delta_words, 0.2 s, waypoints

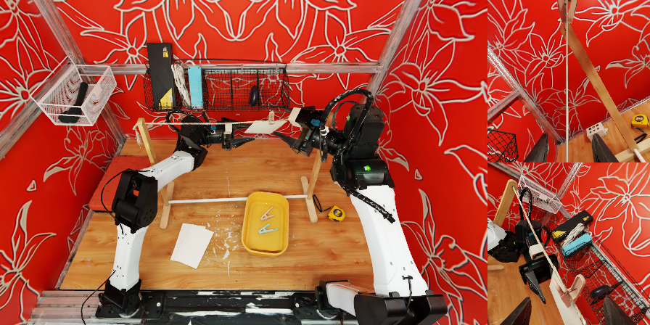R 99 393 455, -81 5 58, 45 -57 69, 59. L 19 529 564, 98 -16 -7, 3 56 -83, 40. Camera 871, 0 77 64, 100 1 0

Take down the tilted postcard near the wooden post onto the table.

R down 3 away 2 tipnear 1 open 1 L right 5 down 9 away 2 tipnear 1 cw 1 open 1
